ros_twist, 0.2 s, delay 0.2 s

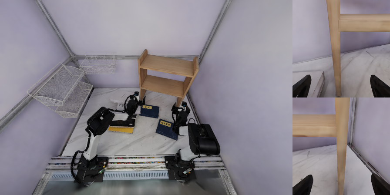R 393 -372 141, 94 -32 -9, -32 -95 1, 92. L 508 -15 132, 94 -32 -8, -32 -95 0, 92. Camera -56 -61 795, 63 -1 -77, -1 -100 1

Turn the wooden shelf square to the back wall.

right_twist: {linear: {x: 0.000, y: 0.000, z: 0.000}, angular: {x: 0.00, y: 0.00, z: 0.00}}
right_gripper: {position: 0.092}
left_twist: {linear: {x: 0.000, y: 0.000, z: -0.002}, angular: {x: 0.00, y: 0.00, z: 0.00}}
left_gripper: {position: 0.092}
